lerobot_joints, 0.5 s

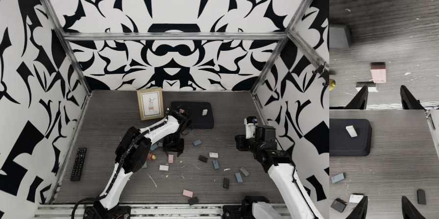R joints -1 54 43 -34 -1 0, 289 -309 172, 71 -1 -71, -1 -100 0, 46. L joints -42 130 107 -77 9 -36, 265 11 46, -25 1 -97, -10 -100 2, 46. Camera -112 65 900, 62 -1 -79, -1 -100 1
{"right_j1.pos": -1.3, "right_j2.pos": 53.9, "right_j3.pos": 42.9, "right_j4.pos": -34.2, "right_j5.pos": -1.2, "right_j6.pos": -0.1, "right_grip.pos": 51, "left_j1.pos": -41.8, "left_j2.pos": 129.9, "left_j3.pos": 107.4, "left_j4.pos": -76.5, "left_j5.pos": 8.9, "left_j6.pos": -36.4, "left_grip.pos": 51}

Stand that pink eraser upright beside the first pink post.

{"right_j1.pos": -1.3, "right_j2.pos": 53.9, "right_j3.pos": 42.9, "right_j4.pos": -34.2, "right_j5.pos": -1.2, "right_j6.pos": -0.1, "right_grip.pos": 51, "left_j1.pos": -41.1, "left_j2.pos": 131.0, "left_j3.pos": 108.1, "left_j4.pos": -77.6, "left_j5.pos": 8.5, "left_j6.pos": -36.9, "left_grip.pos": 51}
